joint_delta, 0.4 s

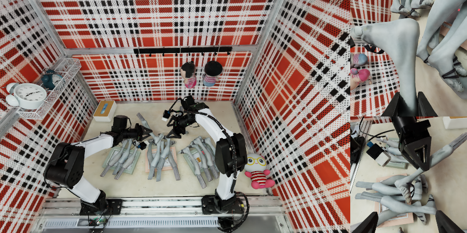R joints 22 104 92 -59 -48 -57, 329 -42 206, -6 77 -64, 99 -1 -11, 80. L joints -15 95 51 4 44 114, 366 78 133, 34 -82 -47, -29 38 -88, 22. Camera -128 -83 876, 64 1 -77, -1 -100 -2

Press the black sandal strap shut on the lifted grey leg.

R503500502489495503501 L500490494517501494480
